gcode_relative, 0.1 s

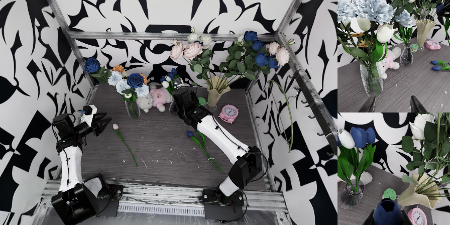R 414 -104 327, 91 -9 -40, 12 -87 48, 24. L 287 281 277, 72 -67 -18, -67 -74 2, 38. Camera -164 -40 997, 56 3 -83, 5 -100 0

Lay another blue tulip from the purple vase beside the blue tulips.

T1 G91 G1 X-2.4 Y-14.5 Z-21.5 A-0.4 B5.8 C-0.4 S13.1
T2 G91 G1 X0.0 Y0.0 Z0.0 A0.0 B0.0 C0.0 S38.1
